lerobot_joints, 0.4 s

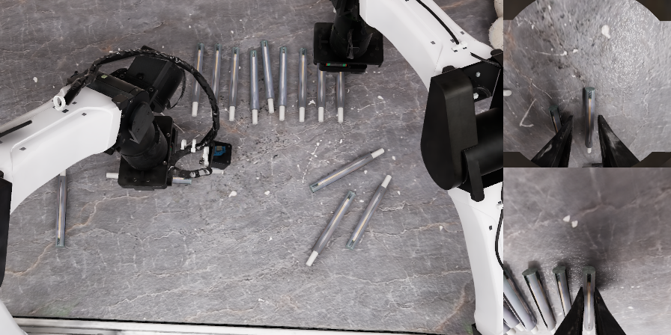R joints 20 145 123 -67 2 23, 464 -141 13, 3 -2 -100, -6 -100 1, 13. L joints -27 106 64 -45 5 68, 289 142 27, 1 -10 -99, -100 7 -2, 36. Camera 6 13 838, 33 -1 -94, -2 -100 0
{"right_j1.pos": 20.2, "right_j2.pos": 144.6, "right_j3.pos": 123.1, "right_j4.pos": -67.0, "right_j5.pos": 1.8, "right_j6.pos": 23.2, "right_grip.pos": 14, "left_j1.pos": -26.6, "left_j2.pos": 106.4, "left_j3.pos": 63.8, "left_j4.pos": -44.8, "left_j5.pos": 4.5, "left_j6.pos": 67.5, "left_grip.pos": 38}

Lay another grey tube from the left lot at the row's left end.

{"right_j1.pos": 20.1, "right_j2.pos": 144.8, "right_j3.pos": 123.1, "right_j4.pos": -66.4, "right_j5.pos": 1.3, "right_j6.pos": 23.1, "right_grip.pos": 27, "left_j1.pos": -27.4, "left_j2.pos": 108.3, "left_j3.pos": 63.2, "left_j4.pos": -44.1, "left_j5.pos": 4.3, "left_j6.pos": 67.2, "left_grip.pos": 38}
